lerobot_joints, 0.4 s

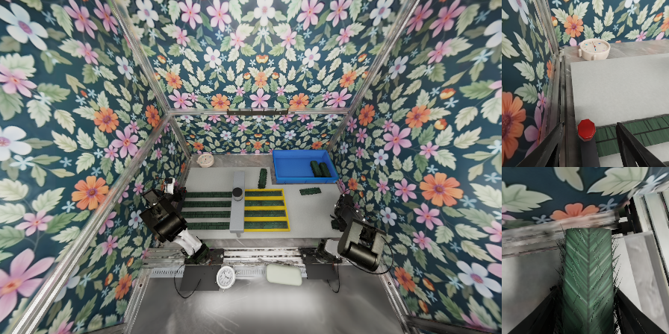R joints -31 73 31 -33 28 65, 142 -488 34, -9 -53 -84, -99 16 0, 57. L joints 48 96 46 12 52 31, 357 509 109, 89 -17 -43, -17 -98 2, 58. Camera -119 63 898, 63 0 -77, -1 -100 0
{"right_j1.pos": -30.6, "right_j2.pos": 73.0, "right_j3.pos": 30.7, "right_j4.pos": -33.1, "right_j5.pos": 28.1, "right_j6.pos": 65.5, "right_grip.pos": 62, "left_j1.pos": 48.2, "left_j2.pos": 96.5, "left_j3.pos": 45.6, "left_j4.pos": 12.2, "left_j5.pos": 51.9, "left_j6.pos": 30.7, "left_grip.pos": 63}

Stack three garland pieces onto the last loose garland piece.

{"right_j1.pos": -30.2, "right_j2.pos": 73.3, "right_j3.pos": 30.4, "right_j4.pos": -33.8, "right_j5.pos": 27.8, "right_j6.pos": 66.1, "right_grip.pos": 26, "left_j1.pos": 48.2, "left_j2.pos": 96.5, "left_j3.pos": 45.6, "left_j4.pos": 12.2, "left_j5.pos": 51.9, "left_j6.pos": 30.7, "left_grip.pos": 63}
